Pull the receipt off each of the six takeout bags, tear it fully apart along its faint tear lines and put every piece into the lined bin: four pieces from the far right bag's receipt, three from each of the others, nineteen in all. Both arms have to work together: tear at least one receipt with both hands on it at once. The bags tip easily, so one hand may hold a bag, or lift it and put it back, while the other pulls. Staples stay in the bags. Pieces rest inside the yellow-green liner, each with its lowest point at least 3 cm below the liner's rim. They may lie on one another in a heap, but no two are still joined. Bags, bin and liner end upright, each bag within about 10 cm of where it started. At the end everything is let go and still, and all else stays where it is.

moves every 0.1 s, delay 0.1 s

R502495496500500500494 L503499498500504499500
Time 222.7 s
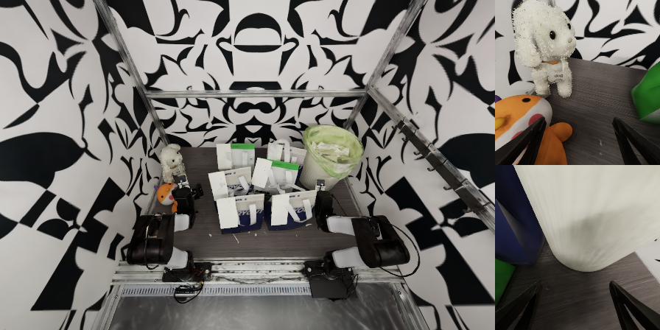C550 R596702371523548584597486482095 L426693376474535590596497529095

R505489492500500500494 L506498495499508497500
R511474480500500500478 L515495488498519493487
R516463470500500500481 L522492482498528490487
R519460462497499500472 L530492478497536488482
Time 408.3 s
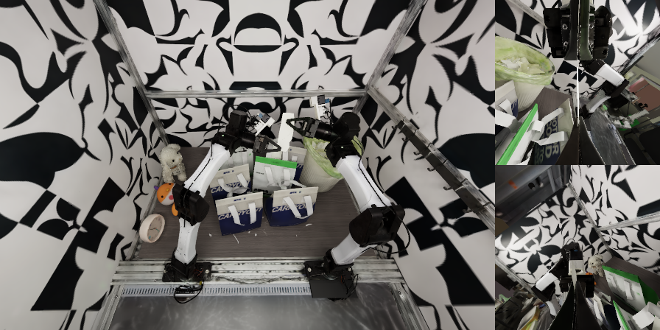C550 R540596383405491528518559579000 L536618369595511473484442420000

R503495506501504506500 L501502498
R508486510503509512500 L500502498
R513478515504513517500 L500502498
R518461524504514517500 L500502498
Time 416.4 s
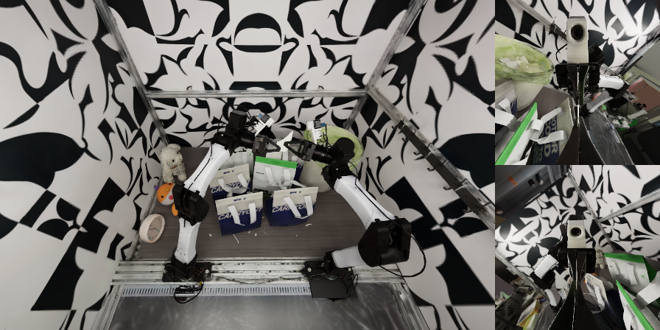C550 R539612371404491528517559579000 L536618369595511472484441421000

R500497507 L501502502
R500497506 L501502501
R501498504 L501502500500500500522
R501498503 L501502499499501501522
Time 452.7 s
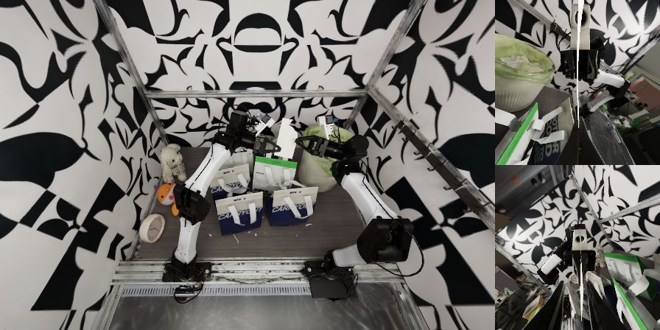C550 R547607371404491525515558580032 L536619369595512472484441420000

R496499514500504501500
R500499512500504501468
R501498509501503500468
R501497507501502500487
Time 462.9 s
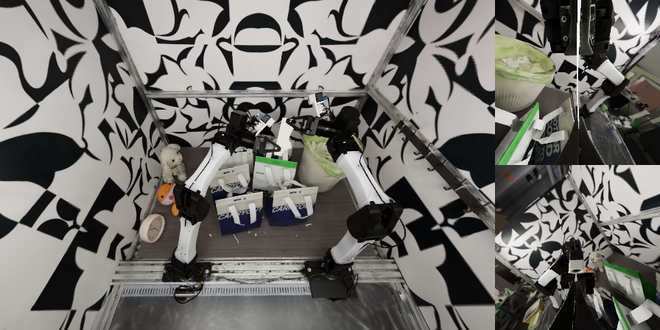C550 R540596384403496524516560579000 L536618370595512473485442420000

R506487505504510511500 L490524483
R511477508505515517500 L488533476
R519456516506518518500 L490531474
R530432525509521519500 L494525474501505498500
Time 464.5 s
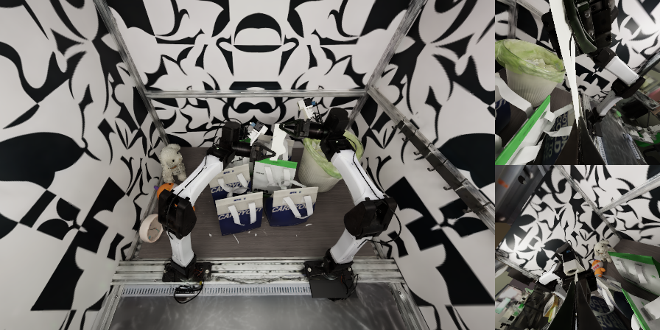C550 R534603384402501518512575565002 L532625369599513489498446416001

R695534583480602478499 L495519471494518500500
R694533582482601477499 L495519470494518500500
R693531581483600477499 L495517470494518499500
R692529580484599477499 L495516470495518499500
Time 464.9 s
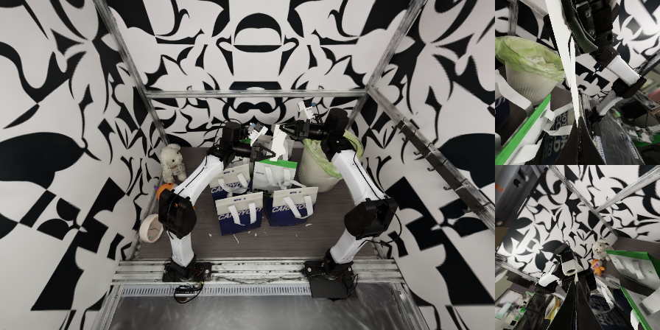C550 R535605385402503520515577562002 L532626369598514489498445416002

R692528580485599477499 L495516470495518499500
R691528579486598477499 L495516470495518499500
R708547571480603468499 L495515468495518498500
R711570545471597461500 L496510471496516498500
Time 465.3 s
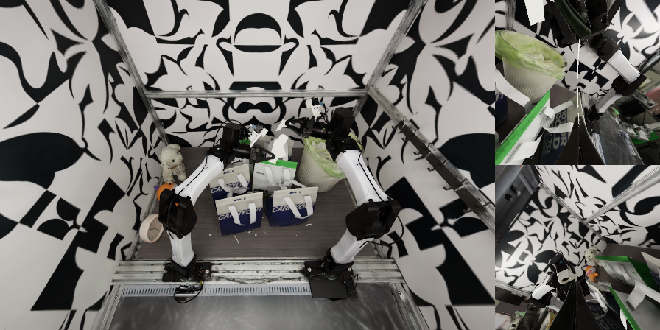C550 R563603404425507566546577544000 L532631365597514480492442419000

R639593495460560466500 L498500484499509498500
R563588480462527475500 L499494491501505498500
R537580491468512481500 L500493497
R534575502472508484500 L501494501
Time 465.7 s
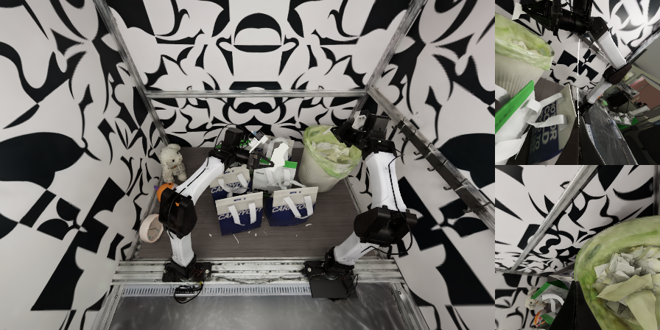C550 R600627405477550583576563483000 L531632361595512471484440422000

R526562505478504489500 L501494503
R519547502484503492500 L501497503
R511522497492501495500 L501499503
R505504497498500497500 L501501503
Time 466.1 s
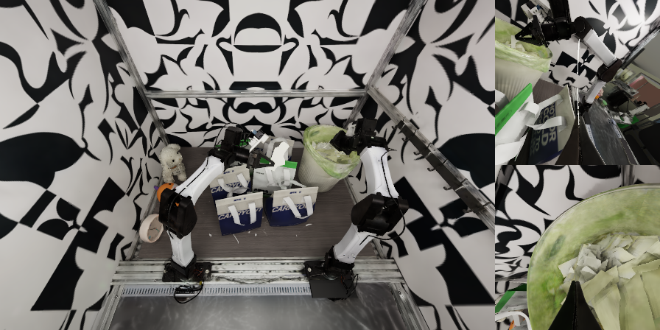C550 R606645407486568572580551468000 L531631361595512471483441421000

R501497498 L501501503
R500497499 L501501503
R499498499 L501501503
R499497499 L501501503
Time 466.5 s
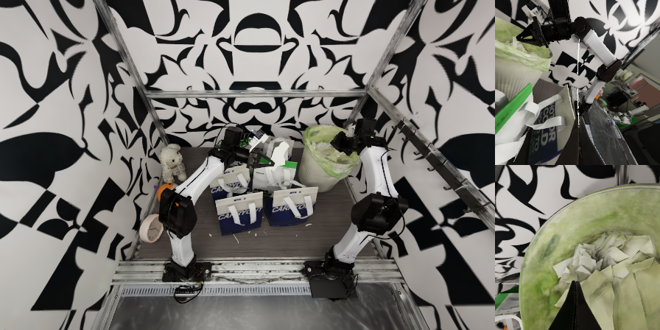C550 R607645407488569571581548466000 L531631361595512472484441421000

R499498499 L501501502
R499498499
R499498499
R497498499
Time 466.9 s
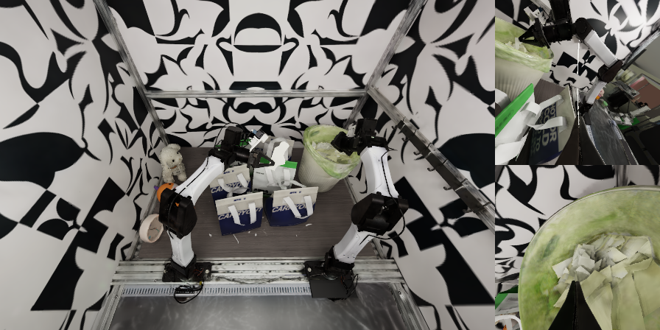C550 R608645406488569571581548466000 L531631361595512473485441421000

R498498499
R498498499
R499498499
hold
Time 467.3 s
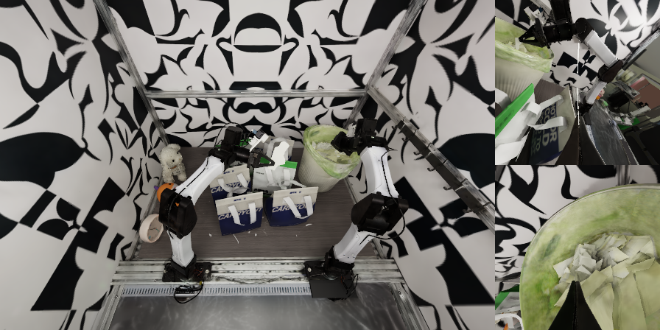C550 R607645406487569571581549467000 L531631361595512473485441421000

hold
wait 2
R500499499500500500532
R500499499500500500532
R500499499500500500521
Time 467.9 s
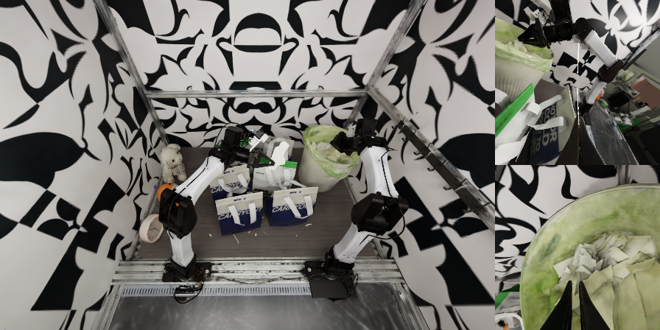C550 R607645407487569571581549467021 L531631361595512473485441421000

hold
hold
hold
R499497499501500501500
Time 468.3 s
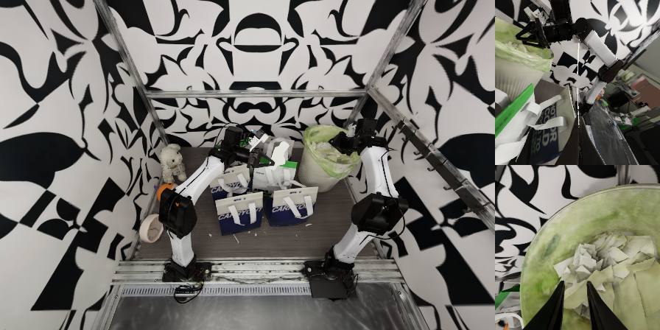C550 R607645406487569571581549467031 L531631361595512473485441421000

R497496499
R488484493508498504500
R479474489514496507500
R463461486522491512500
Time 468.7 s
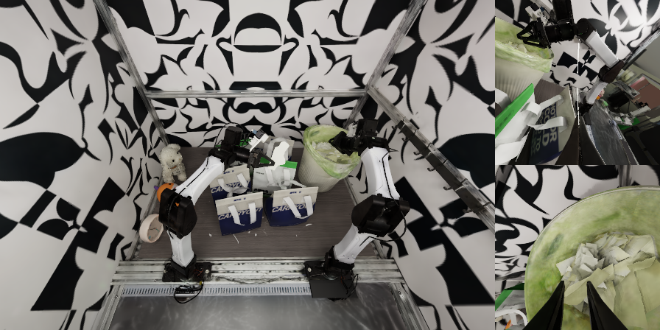C550 R606644404485567573580551469031 L531631361595512473485441421000

R452449491529487515500
R441452498530481518500
R432458503530476518500
R429466501528472518500
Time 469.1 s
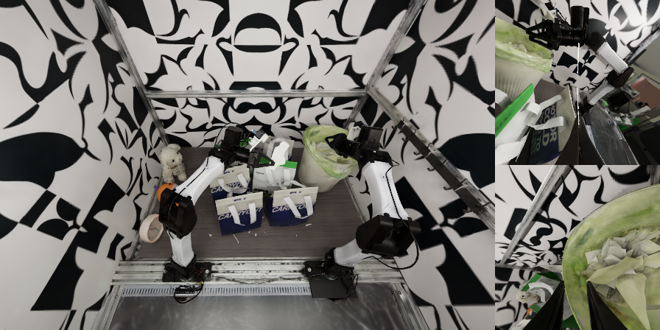C550 R590630398465542584574567497031 L531631361595512473485441421000

R430470493526470517500
R431469479526467515500
R431465466528465514500
R433468451528463512500
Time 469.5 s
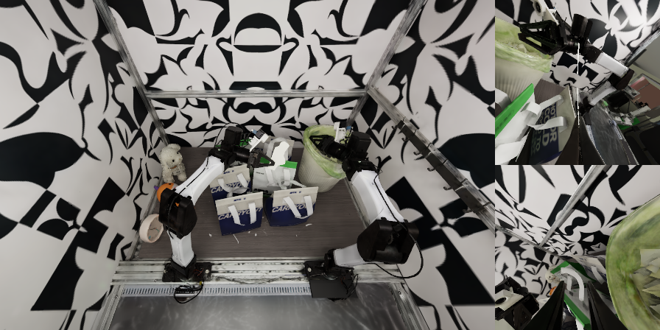C550 R573628395440520577560575528031 L531631361595512473485441421000

R436473441527461510500
R444480434525462507500
R451486430524463504500
R464491441519471502500
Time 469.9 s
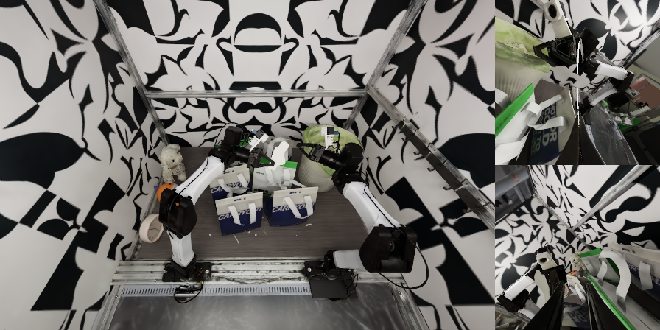C550 R554623378414498551536569562031 L531631361595512473485441421000

R474494454515478501500
R485495473509487501500
R492499487505493501500
R496501495501497501500
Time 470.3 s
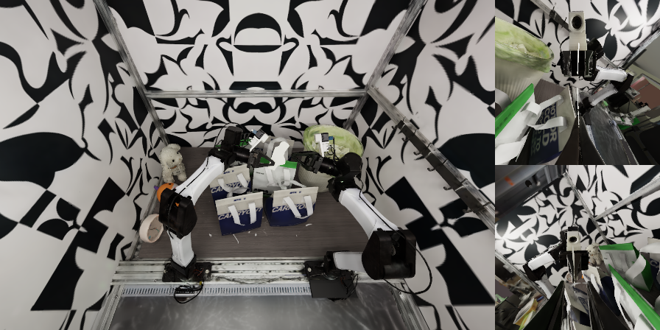C550 R547621364405491530519558579031 L531631361595512473485441421000

R497503499
R497505501
R497505502
R498505502
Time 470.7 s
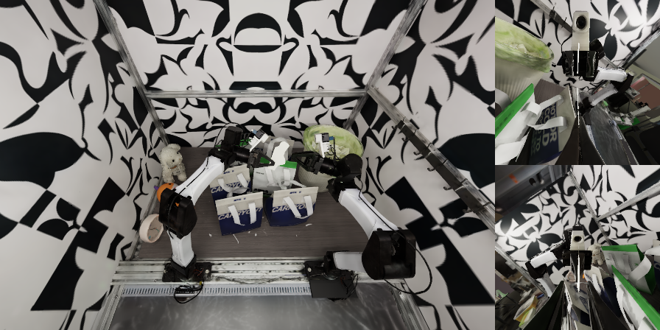C550 R546621363405490529518557580031 L531631361595512473485441421000

R499504503
R499504503
R500503503
R500503504
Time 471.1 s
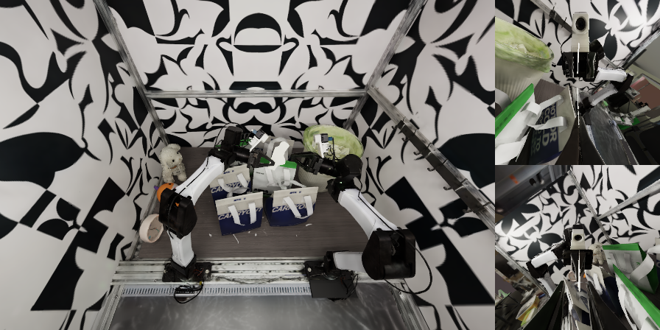C550 R546621362405490528518558580031 L531631361595512473485441421000

R500502504
R500502504
R501501503
hold
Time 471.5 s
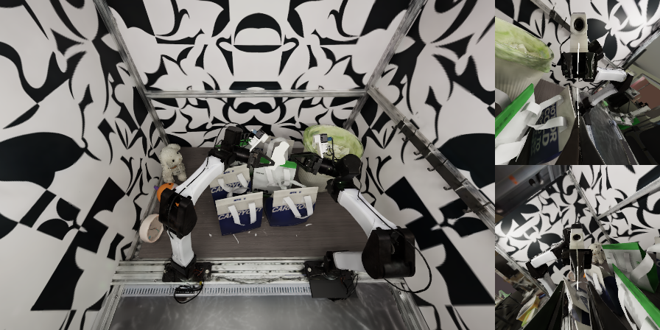C550 R546622363405490528518559579031 L531631361595512473485441421000

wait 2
R497499502
R493499503
R484498506
R478496508
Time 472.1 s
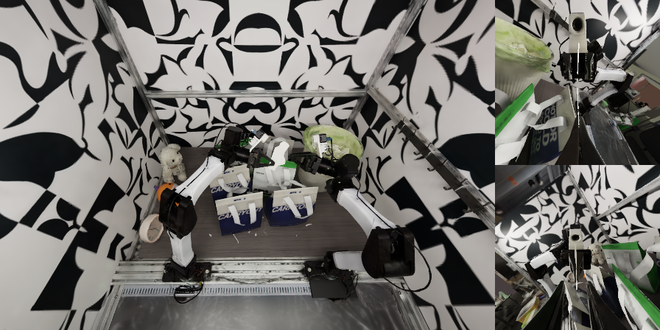C550 R544622364405490529517560578031 L531631362595512473485441421000

R477493509
R479491509
R487491508503502499500
R493493506503502499500
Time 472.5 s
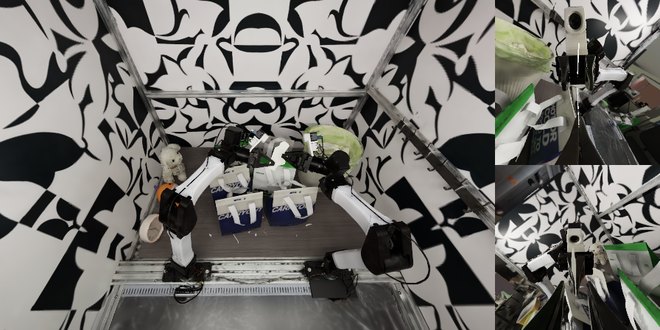C550 R536622366404491528517560578031 L531631362595512473485441421000

R498494504502501499469
R499494502502501500469
R499493500502500500487
R500494502 L500498498
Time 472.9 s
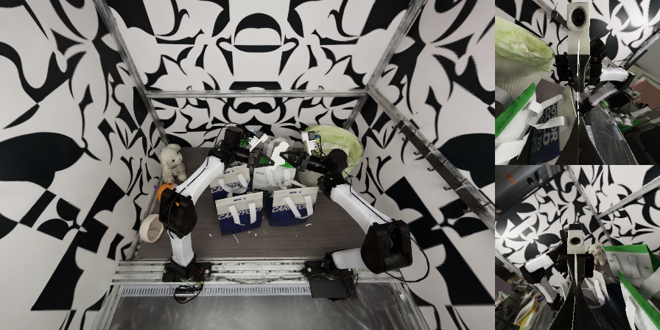C550 R536622366404491528517559579000 L531631362596512473486441421000

R500494502 L500498498
R500494502 L500498498
R501495502 L500499498500501500522
R501496502 L500499498500501500522
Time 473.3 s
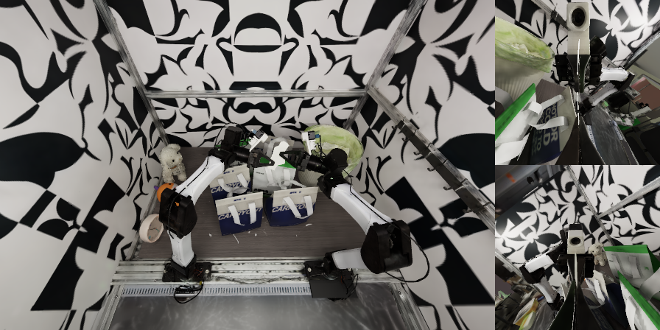C550 R536622366404491528518559579000 L531631362596512473485441420003

R501497501 L500499498500500500516
L499498501
R500502498 L498499502
R500502497 L498499502
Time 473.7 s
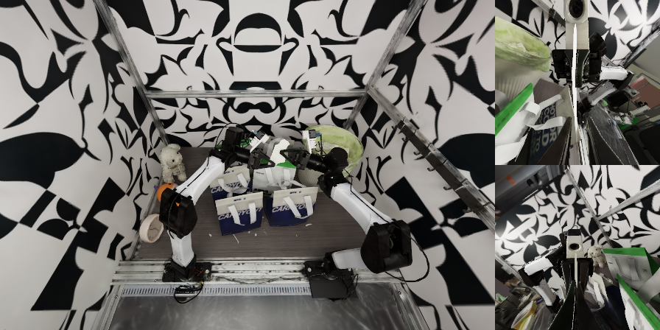C550 R536620367405490530518559579000 L532631361595512472484441421022

R505501496 L498499502
R510500495 L499499501
R521496502499503499500
R530492509497506499500
R538487528493515499500
R543483545489522498500
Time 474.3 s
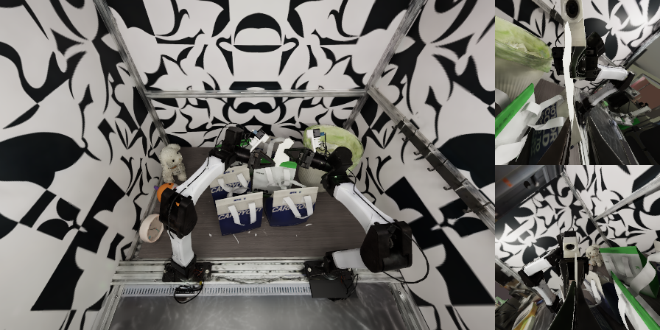C550 R542619370406492533522562576000 L532631362596512474486441420023

R553487560485531497500 L491497497500499500500
R559498569481536495500 L483495496499496500500
R562514563476536493500 L460490493500487500509
R567522556474536491500 L440484491502479500509
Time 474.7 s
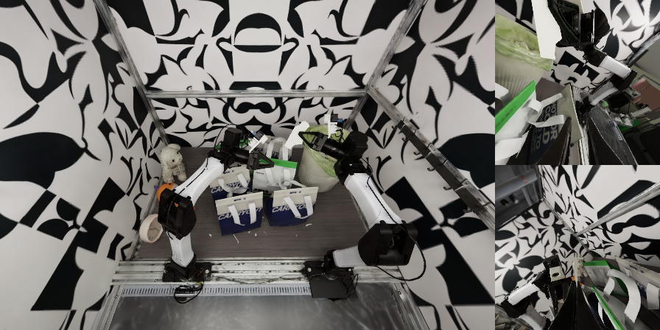C550 R559610389422499562545569557000 L528633361596513476488438422026

R572528542472536489500 L428482487504472500513
R576530531472535487500 L427483486506468500509
R576536516470533485500 L432498484504467500513
R576540505469531484500 L436510486502466500508
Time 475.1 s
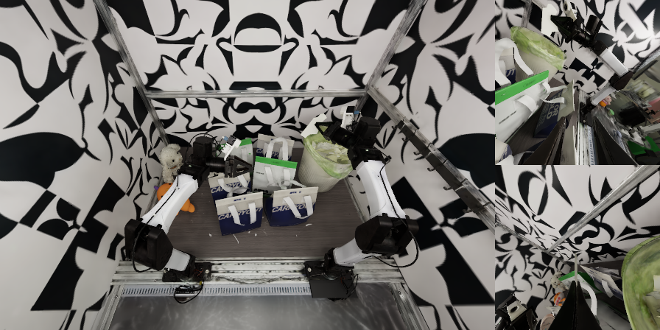C550 R579612401446519582564573525000 L506629354599512501508441420041

R566550500469525484500 L451515493500472500507
R556557499470520485500 L465512498500478500500
R544567503471513486500 L482505506501486500500
R537571507472509487500 L491504509500491501500
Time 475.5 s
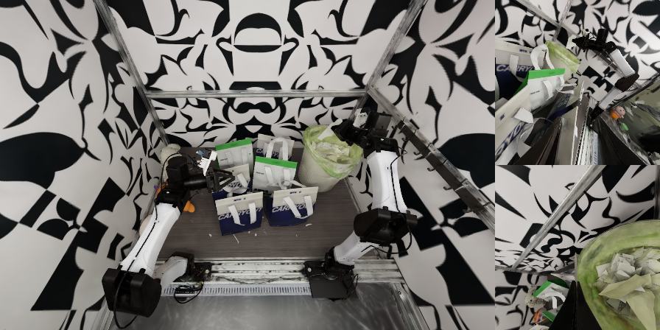C550 R600624405476550583576563484000 L490632347596511527528441424050

R528559505478505489500 L496502510500494501500
R521545502483503491500 L497502509500495501500
R513523497491501493500 L497502509500496501500
R507506497497500495500 L497502508500496501500
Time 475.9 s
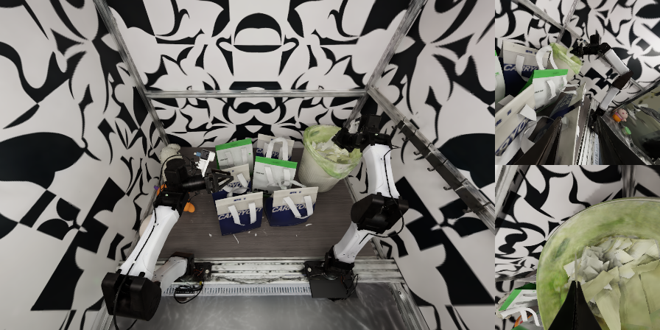C550 R607640407484567572579553468000 L489632348595511529530441425050

R504499497500499497500 L497501507500497500500
R502497498 L498501506
R502497499 L499501504
R501497499 L500502502
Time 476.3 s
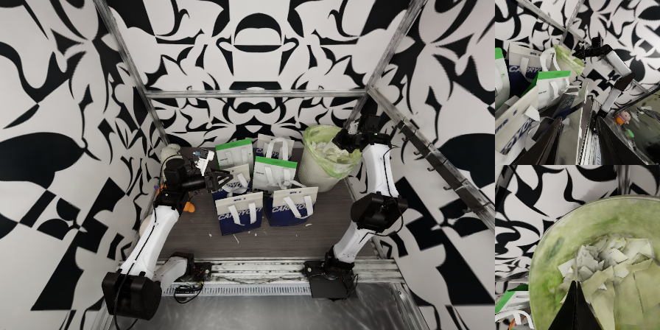C550 R608642407486569571580550467000 L488632349594512531532442425050

R501497499
R500498499
R500498499
R499498499
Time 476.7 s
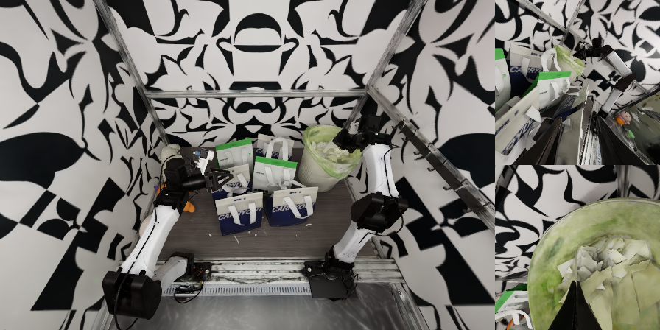C550 R609641407487569571581549468000 L488633350594511532532441426050

R499498499
hold
R499498499
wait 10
R500499500500500500532
R500499500500500500532
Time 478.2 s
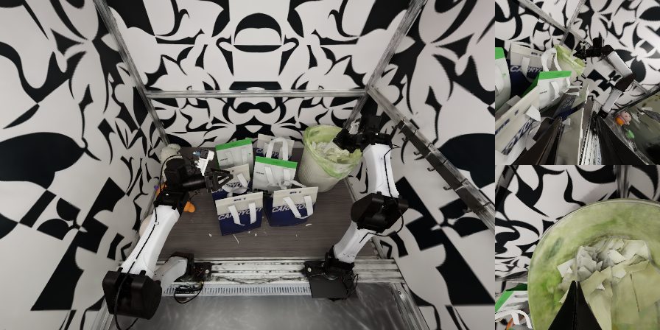C550 R609641407487569571581549468005 L488633350594512532532441426050

R500500500500500500521
hold
hold
hold
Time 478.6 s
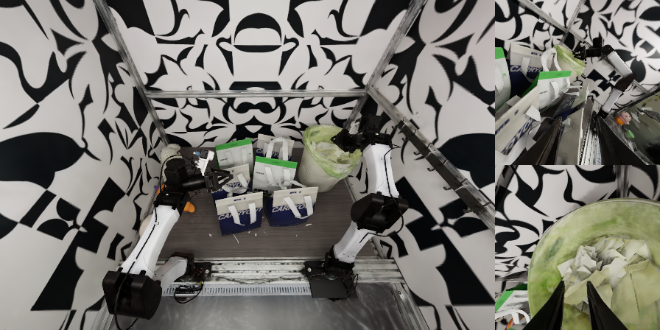C550 R609641406487569571581549468031 L488633350594512532532441426050

R497497499501500501500
R495494498502500501500
R481480489510497504500
R468468480517495507500
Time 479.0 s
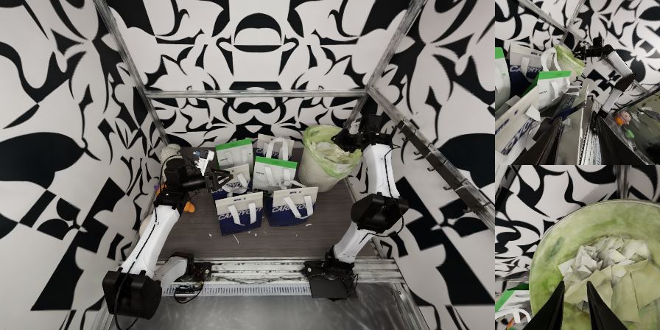C550 R608640405486567573581550469031 L488633350594512531532441426050

R457454462523488503507
R450438454528482497507
R455437447528478486512
R463446444526476477509
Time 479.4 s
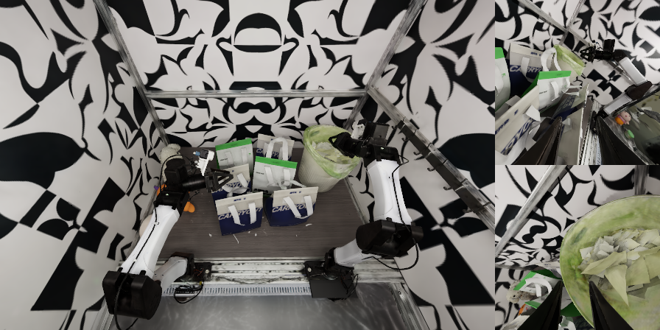C550 R594623388476549584584554492042 L488633350594512531532441426050

R474468456519480477508
R481487469512484479500
R489505489504489486500
R494517502498493492500
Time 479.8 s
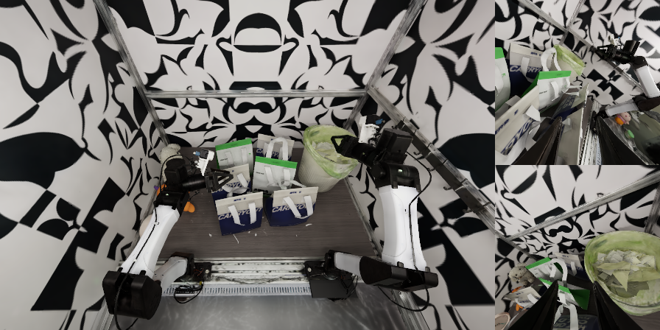C550 R587608372471535589593534517049 L488633350594512531532441426050

R498521508495496496500
R499520509495498498500
R499518509495499499500
R499518509495499500500
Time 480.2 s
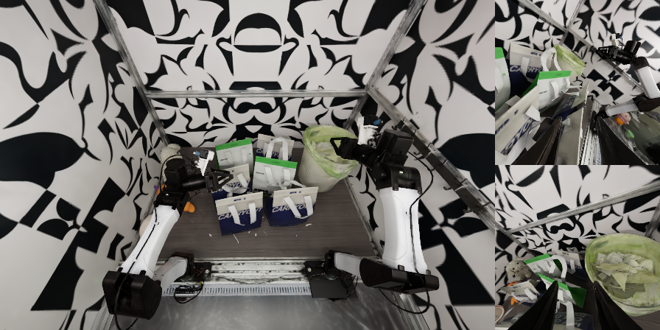C550 R587609372470536588593531519049 L488633350594512531532441426050

R499515508496499500500
R500510505
R500503502
hold
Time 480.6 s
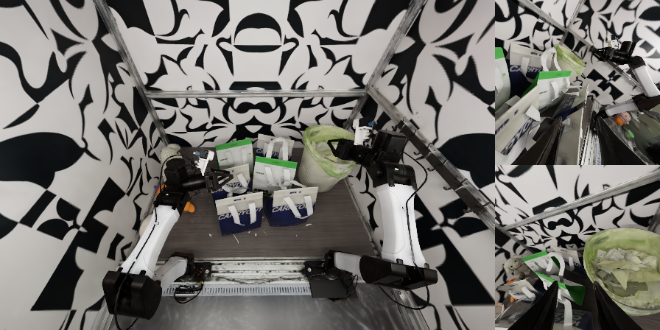C550 R587614374469540586593532518049 L488633350594512531532441426050

R499498500
R499498500
R500498500
R501497500
R500497500
R500497500
R501498500
R501498500
R500498500
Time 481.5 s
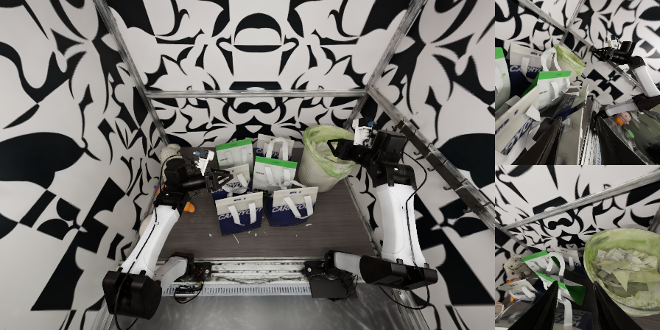C550 R587614374469540586593532519049 L488633350594512531532441426050

hold
hold
hold
hold
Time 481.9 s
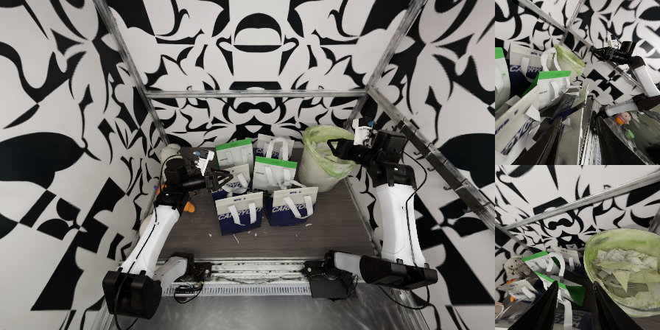C550 R587614374469540586593532519049 L488633350594512531532441426050

hold
hold
hold
hold
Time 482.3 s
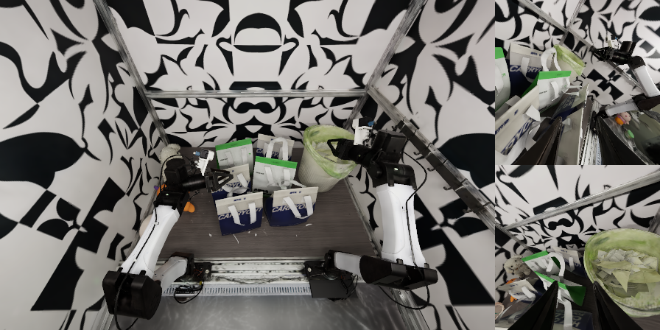C550 R587614374469540586593532519049 L488633350594512531532441426050

hold
hold
hold
hold
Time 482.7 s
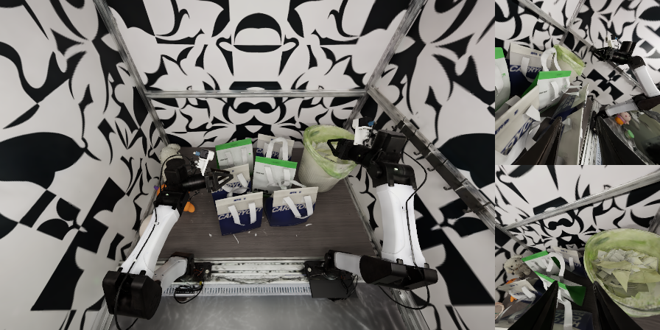C550 R587614374469540586593532519049 L488633350594512531532441426050

done
